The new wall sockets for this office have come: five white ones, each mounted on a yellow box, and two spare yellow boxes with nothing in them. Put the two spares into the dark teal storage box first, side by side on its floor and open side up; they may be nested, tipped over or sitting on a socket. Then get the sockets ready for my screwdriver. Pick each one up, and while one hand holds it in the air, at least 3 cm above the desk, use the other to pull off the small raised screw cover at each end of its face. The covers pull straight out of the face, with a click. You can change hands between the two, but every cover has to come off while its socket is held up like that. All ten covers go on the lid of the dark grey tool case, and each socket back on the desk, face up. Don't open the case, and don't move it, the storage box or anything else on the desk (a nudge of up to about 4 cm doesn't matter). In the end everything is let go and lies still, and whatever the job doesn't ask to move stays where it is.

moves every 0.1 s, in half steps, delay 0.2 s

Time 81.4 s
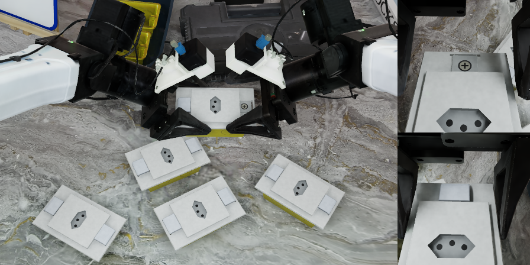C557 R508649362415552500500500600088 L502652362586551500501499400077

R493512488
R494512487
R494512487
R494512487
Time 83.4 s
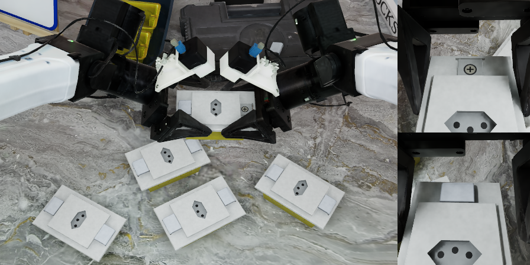C557 R507652361415553499501503600077 L502651362586551501501500400088

R498492501 L486486493
R498492501 L475468492
R498492501 L464452491497500503500
R498492501 L457438492499500506500
R498492501 L468448490
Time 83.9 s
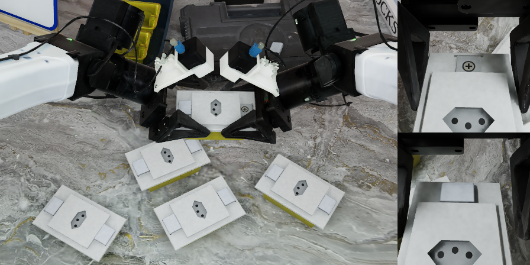C557 R507652361415553499501503600077 L500650362585552500501498400088

R498492501 L474470485498502507500
R498492501 L478492482495502512500
R498494501 L474500485494502518477
R498496501 L474498490498500520477
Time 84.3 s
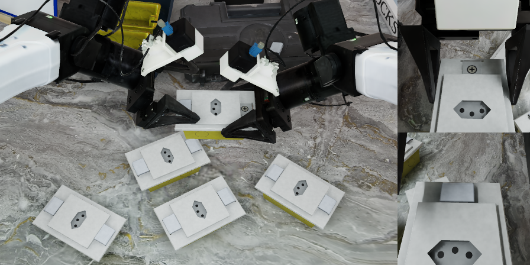C557 R507652361415553500501502600077 L497643362584554500501500400088

L475508495499498521469
L474522493497498521481
L479530494497498518490
L485532497497498513500
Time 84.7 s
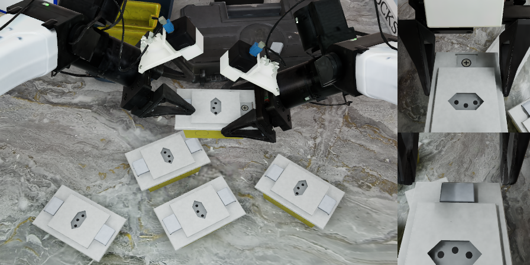C557 R507651361415553500501502600077 L495642362580559500500500400048

L490534498498498510500
L492532496496498508500
L492538496495500507500
L493544495495500507500
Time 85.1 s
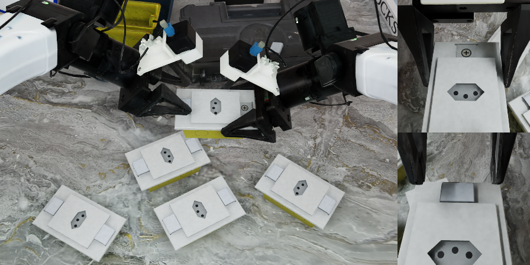C557 R507651361415553499500502600077 L494643362579562501500501400048

L495548494495500507500
L495548494495500507500
L493540495495498507500
L493534495495498507500
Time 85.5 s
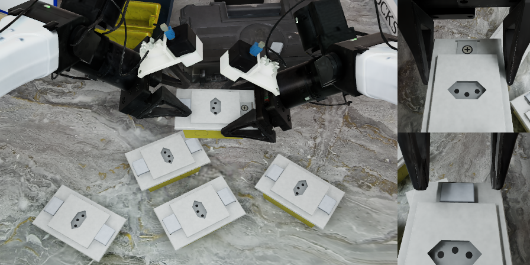C557 R507651361415552499500502600077 L494646362579562501500501400048

L493530495495498507500
L493530495495498507500
L492530494495498507500
L492530494494498505500
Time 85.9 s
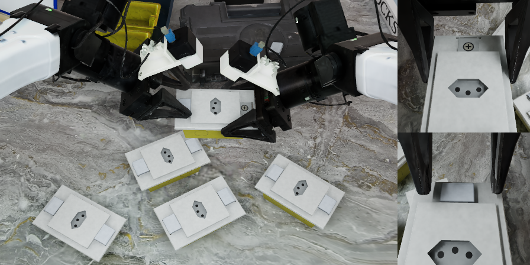C557 R507651361415552499500502600077 L494646362579562501500502400048

L493526495494500505500
L496514498
L497512497
L497512497
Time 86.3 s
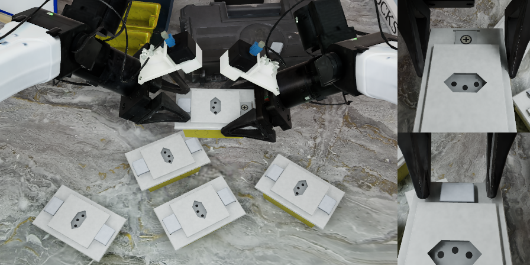C557 R507651361415553500500501600077 L494648362578563501501501400048

L497510497
L497510497
L496508498
R497496500 L496506498
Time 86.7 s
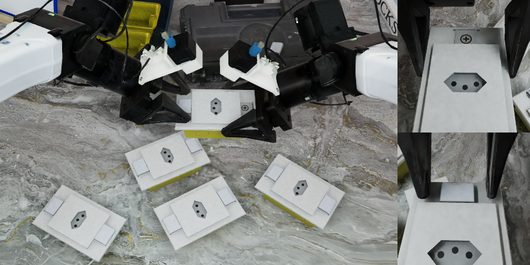C557 R507652361416554500501501600077 L494649362578562500500500400048

R497496500 L496506498
R497496500 L497504500
R497496500 L497504500
R497496500 L497504500
R498496501 L497504500
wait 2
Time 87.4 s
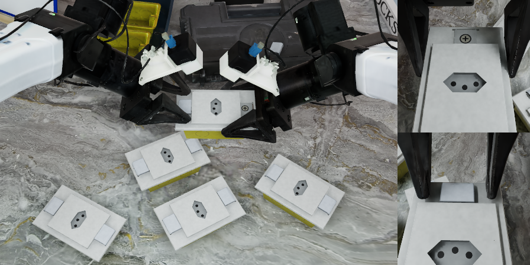C557 R507652361416554500501501600077 L494649362578563500500500400048

hold
L499502498500498503460
R498496501 L499502498498498501460
L498500501500498500471
L498502501501498502474
L500502500501500502475
